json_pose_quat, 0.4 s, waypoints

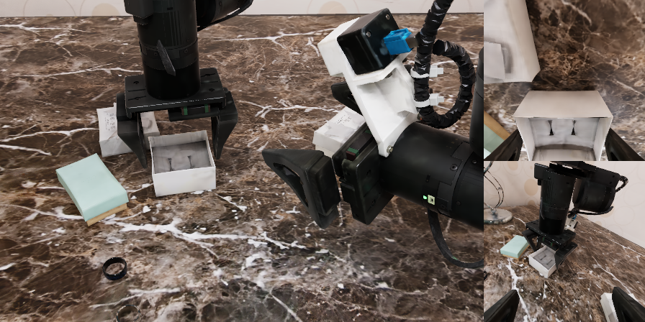R 205 -53 140, 71 68 -18, 70 -68 21, 95. L 297 80 36, -2 0 -100, 19 -98 0, 80. Camera -146 9 397, 76 0 -65, 0 -100 -1
{"right": {"position": [0.205, -0.053, 0.140], "rotation": [0.171, -0.680, -0.360, -0.616], "gripper": 0.095}, "left": {"position": [0.297, 0.080, 0.036], "rotation": [0.001, -0.995, -0.097, 0.009], "gripper": 0.080}}

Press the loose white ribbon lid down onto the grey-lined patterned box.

{"right": {"rotation": [0.170, -0.680, -0.359, -0.616]}, "left": {"position": [0.302, 0.086, 0.073], "gripper": 0.095}}
